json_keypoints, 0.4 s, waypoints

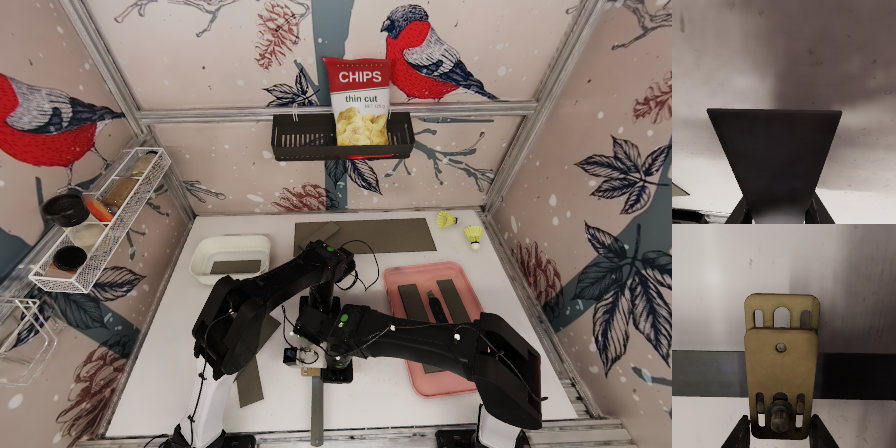R 158 29 66, 3 15 -99, 100 0 3, 32. L 253 63 63, -26 9 -96, 1 -100 -10, 27. Camera -62 18 811, 68 -1 -73, -2 -100 -1
{"right": {"points": [154.8, 10.3, 184.6, 132.0, 28.7, 65.3, 184.3, 28.5, 66.7]}, "left": {"points": [284.9, 52.1, 178.7, 253.5, 39.5, 61.2, 253.1, 86.5, 65.7]}}

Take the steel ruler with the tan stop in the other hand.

{"right": {"points": [154.5, 10.0, 184.0, 138.7, 28.1, 64.9, 176.8, 28.1, 66.0]}, "left": {"points": [284.6, 52.2, 179.0, 253.9, 28.3, 60.2, 253.5, 97.7, 66.8]}}
